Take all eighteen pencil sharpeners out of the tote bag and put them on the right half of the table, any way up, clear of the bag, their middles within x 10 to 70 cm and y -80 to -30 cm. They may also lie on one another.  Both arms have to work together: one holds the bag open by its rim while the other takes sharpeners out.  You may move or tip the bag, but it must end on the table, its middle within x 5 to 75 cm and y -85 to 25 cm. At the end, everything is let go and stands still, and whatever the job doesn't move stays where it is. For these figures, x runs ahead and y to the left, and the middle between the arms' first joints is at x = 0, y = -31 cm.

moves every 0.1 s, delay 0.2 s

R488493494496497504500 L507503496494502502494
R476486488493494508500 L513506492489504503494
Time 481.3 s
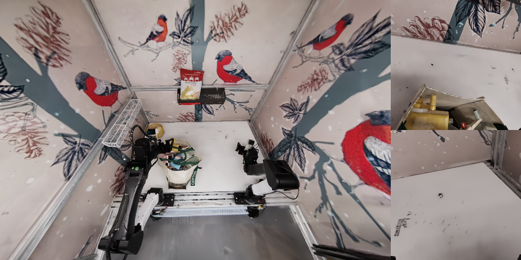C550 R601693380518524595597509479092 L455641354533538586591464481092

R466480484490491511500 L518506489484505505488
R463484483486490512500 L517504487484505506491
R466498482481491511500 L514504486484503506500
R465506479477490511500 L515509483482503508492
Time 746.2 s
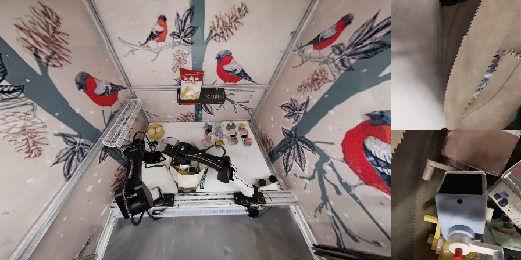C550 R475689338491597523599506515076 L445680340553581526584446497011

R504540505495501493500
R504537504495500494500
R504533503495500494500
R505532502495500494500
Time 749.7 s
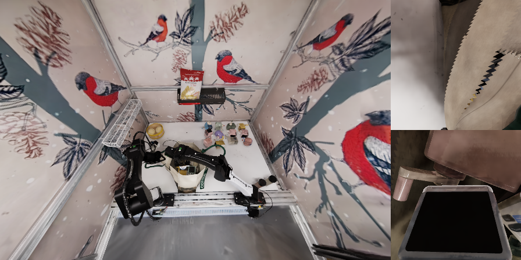C550 R476700341495598520599502515057 L445680340553581526584446497011

R500427499509500516490
R501422500510499518490
R505415501512498519490
R505425502511498516490
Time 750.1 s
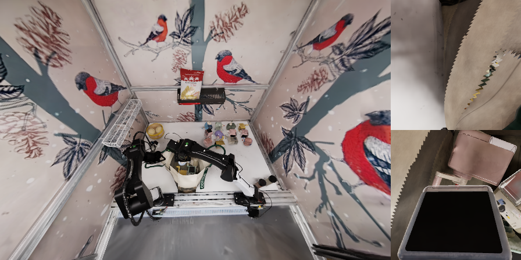C550 R476681341482595525598515515057 L445680340553581526584446497011

R509411503514496519490
R507428504512497515490
R519423507514496515490
R529415511516495515490
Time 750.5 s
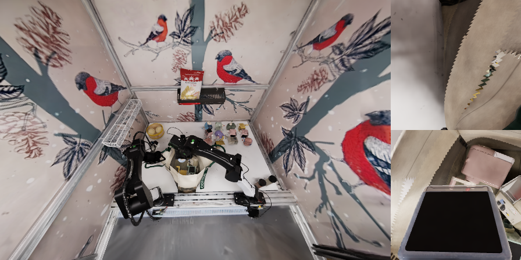C550 R477667341471591529595524519057 L445680340553581526584446497011

R527426510515496513490
R532433513514497511490
R536449513513498507490
R540458514512498504490
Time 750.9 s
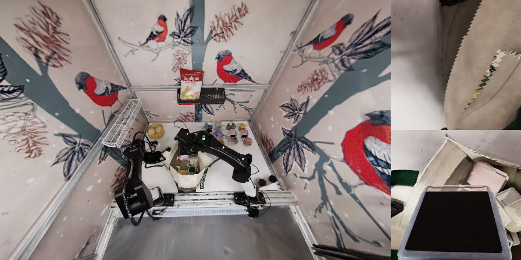C550 R482652342462586534592530527057 L445680340553581526584446497011

R544460515511500504490
R546459516511501504490
R547461514511501504490
R547465513510501503490
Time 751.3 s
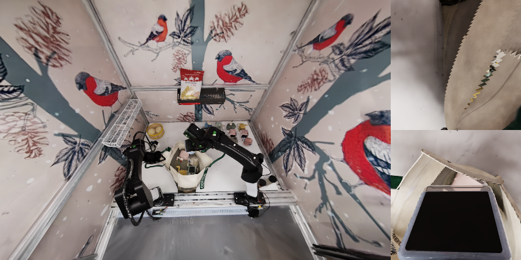C550 R494648346464586537592526529057 L445680340553581526584446497011

R547469512510502501490
R547471512509502501490
R548473511508503500490
R551474511508503499490
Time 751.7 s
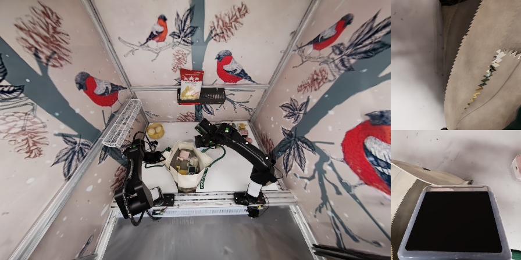C550 R508644350468585541593522528057 L445680340553581526584446497011

R551475509507503499490
R551477507507504498490
R551478506506504498490
R550478506506504498490
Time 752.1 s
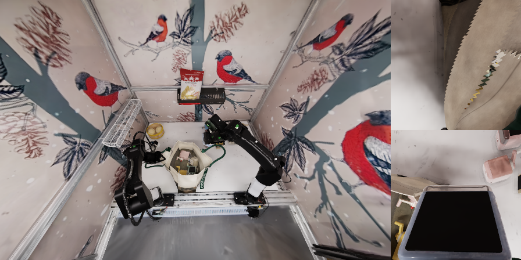C550 R522643356474586544596517524057 L445680340553581526584446497011

R551480506505504497490
R550482505505504497490
R549483503504504497490
R548488502503504497490
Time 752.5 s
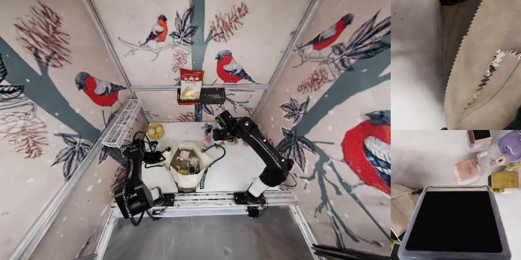C550 R537641360482587546598511518057 L445680340553581526584446497011

R547491502503504497490
R546494502502504496490
R544498502501503496490
R541502502501503497490
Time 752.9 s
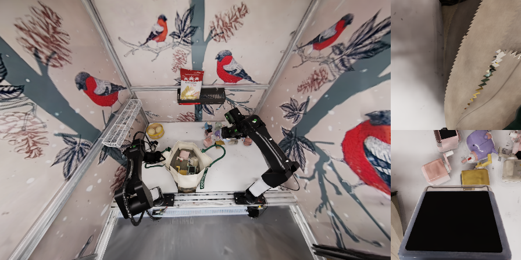C550 R552643364490589545599506510057 L445680340553581526584446497011

R539505501500502497490
R536507503501501498490
R533507506502500498490
R531508506502500499490
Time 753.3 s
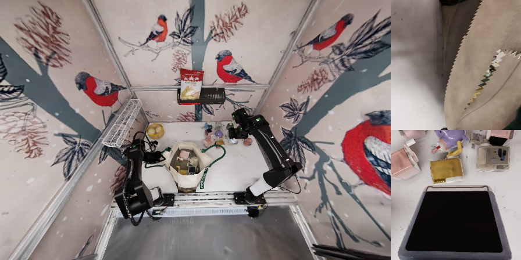C550 R566650366499593537600499504057 L445680340553581526584446497011

R530508507502500499490
R530508508502500499490
R529510509501499499490
R529513510500499499490
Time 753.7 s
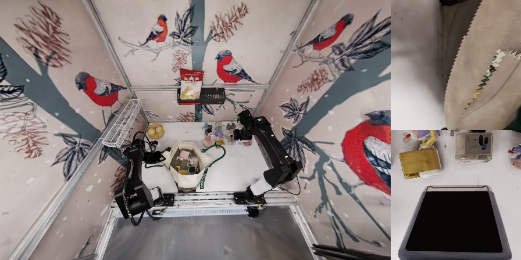C550 R577659368504595530600496501057 L445680340553581526584446497011

R529517511499499499490
R529519512498499500490
R529520512498498500490
R530519512499498500490
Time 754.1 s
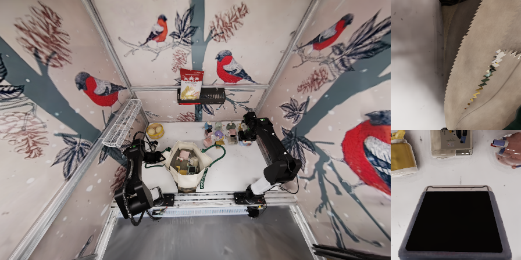C550 R588667370506597523600494498057 L445680340553581526584446497011

R529519511498498500490
R529519511498497501490
R529519512498497501490
R529519511498497501490
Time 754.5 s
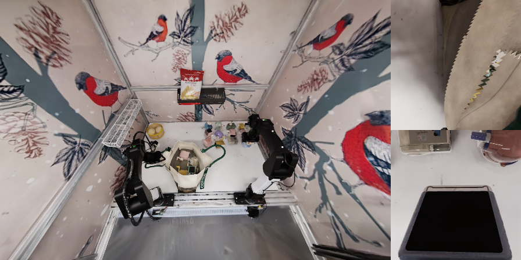C550 R599677373506599515600494497057 L445680340553581526584446497011

R529519511497497502490
R529519511497496502490
R529517512498496502490
R527517513500496502490
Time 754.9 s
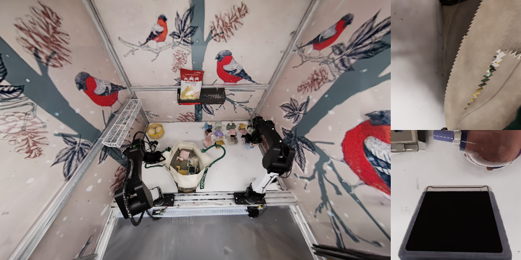C550 R609687375504600507600496498057 L445680340553581526584446497011

R523516513502496502490
R519516512502496502490
R513510511503497501490
R508508509503497501490
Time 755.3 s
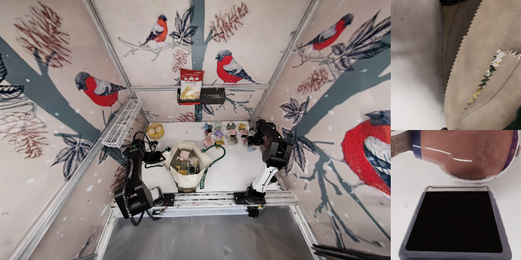C550 R619698377501600500600499499057 L445680340553581526584446497011

R504506508504498500490
R502507507504498500490
R501509504503499500490
R501511502
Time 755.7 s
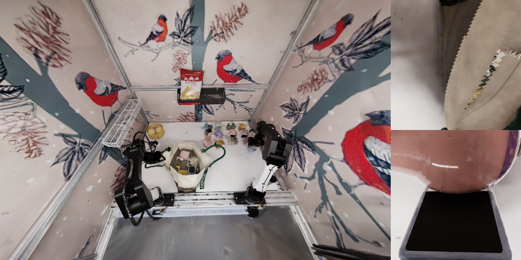C550 R622703379501600500600499501057 L445680340553581526584446497011

R500512501
R500515501
R500517500
R500518499
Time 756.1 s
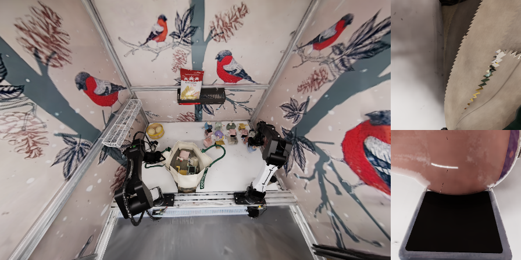C550 R622704380501600502600499502057 L445680340553581526584446497011

R499518499
R498511500
R498507498
R498507497
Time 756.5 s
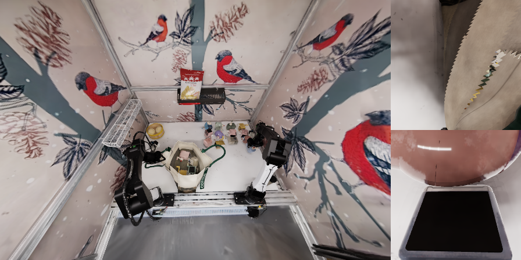C550 R622707380502600503600498502057 L445680340553581526584446497011

R498507497
R498507497
R498507497
R498507497
R498507497
R498499499499500501520
R499490500500500500520
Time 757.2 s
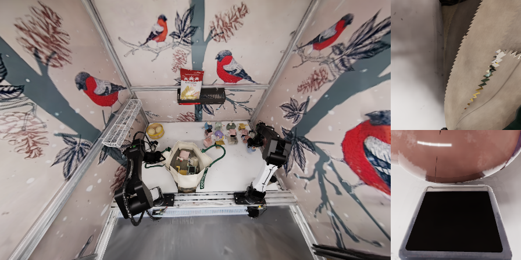C550 R622707380502600503600498502057 L445680340553581526584446497011

R499489500500500500518
R499485501
R499470500
R498457499
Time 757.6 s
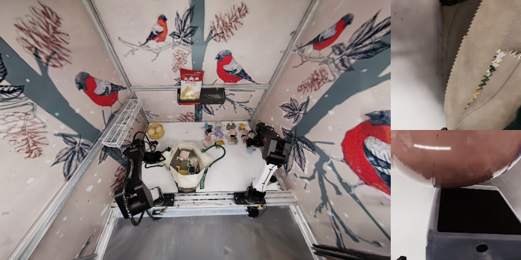C550 R623708381502600503600498502076 L445680340553581526584446497011

R487440494502502499500
R476429486504504499500
R458428476506506499500
R465441479506505498500
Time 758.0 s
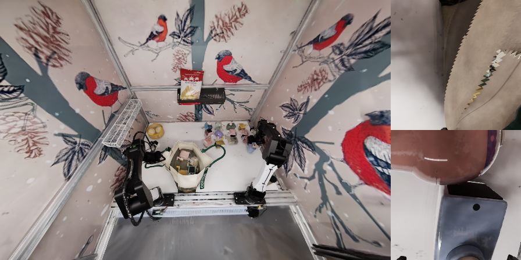C550 R623701383502600504600498501076 L445680340553581526584446497011

R459446477508507498500
R456455472507509500500
R448453468508510500500
R442446469511508501500
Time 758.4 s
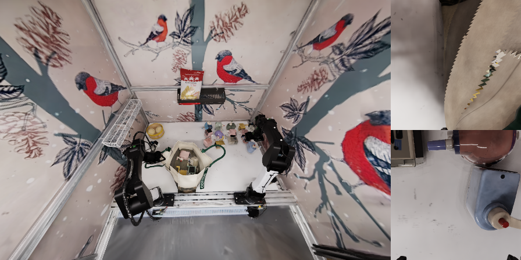C550 R610683378503599512600497499076 L445680340553581526584446497011

R443443470512508502500
R446446468511508503500
R448449468510509504500
R450448470511507506500
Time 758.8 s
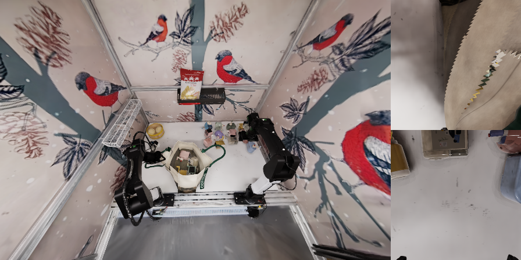C550 R590669371501598522600500497076 L445680340553581526584446497011

R452447472512507507500
R460454473510506507500
R465462475508505507500
R470469477507504506500
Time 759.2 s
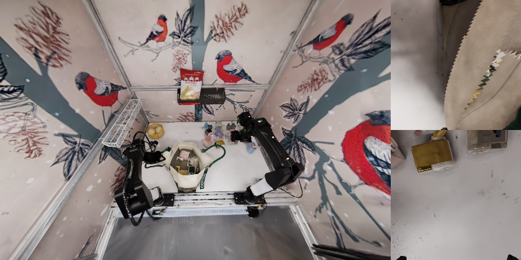C550 R570657363495596529600506497076 L445680340553581526584446497011

R470472477506503506500
R468473477506502507500
R468474478506502507500
R468478479505501507500
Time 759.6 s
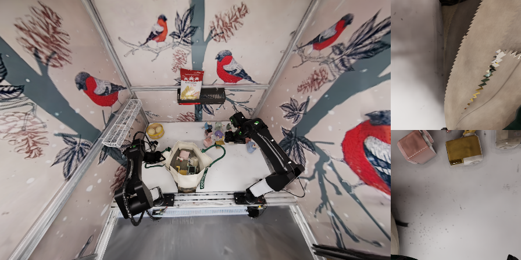C550 R557652357489594531599512499076 L445680340553581526584446497011

R467481480504501507500
R467484482502501507500
R465488483501501507500
R464490484501501506500
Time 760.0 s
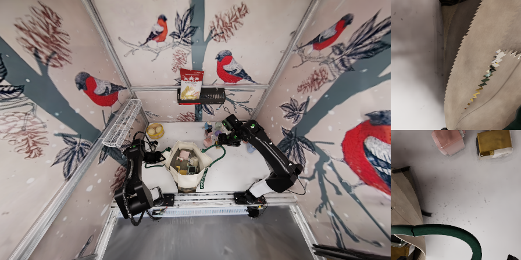C550 R543648351482593532598518504076 L445680340553581526584446497011

R464490483501500507500
R463488484501501507500
R463487485501502508500
R461487486501502508500
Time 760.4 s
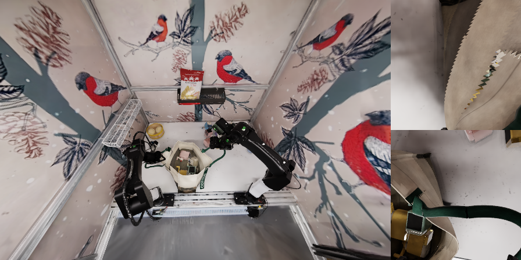C550 R530649344477593528597522508076 L445680340553581526584446497011

R461489485500502508500
R460490486499503508500
R460490486499503508500
R460493485498504508500
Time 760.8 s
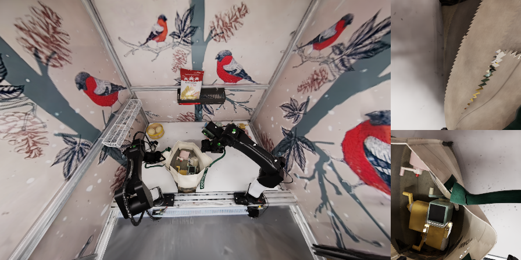C550 R517649339473593524596525509076 L445680340553581526584446497011

R461496484497505507500
R462497484497505507500
R474494489498505506500
R479495490498505505500
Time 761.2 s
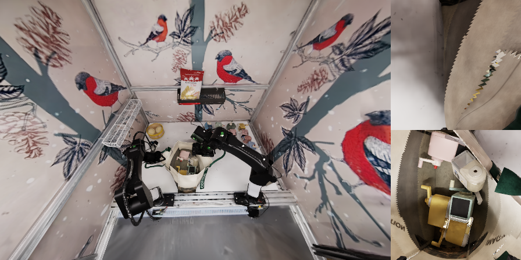C550 R503652334471593521596528507076 L445680340553581526584446497011

R483495492499506505500
R482497491498505504500
R484499491498504503500
R486497493499504504500
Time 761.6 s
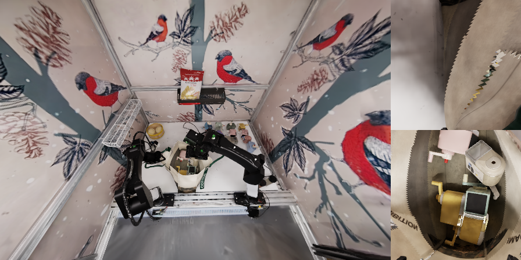C550 R496655331470594519595530503076 L445680340553581526584446497011

R490495494500504503500
R491492494500503504500
R491491496500503504500
R494493496500503503500
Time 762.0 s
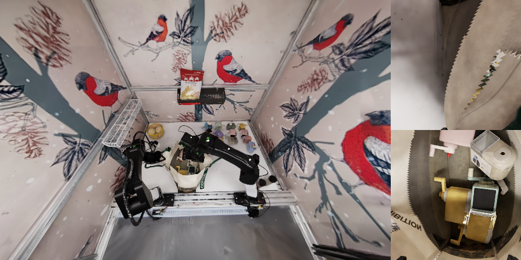C550 R491658329471594517596529499076 L445680340553581526584446497011

R494493496500502503500
R495494495500502502500
R496492495501501503500
R498490496501501503500
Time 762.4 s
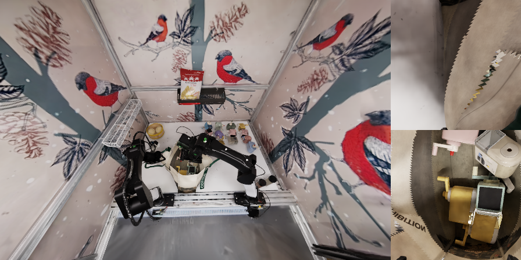C550 R489659329471594516596529497076 L445680340553581526584446497011

R501489497501501503500
R501489498501501503500
R501489498501501503500
R501489498501501503500
R501489498501501503500
R501489498
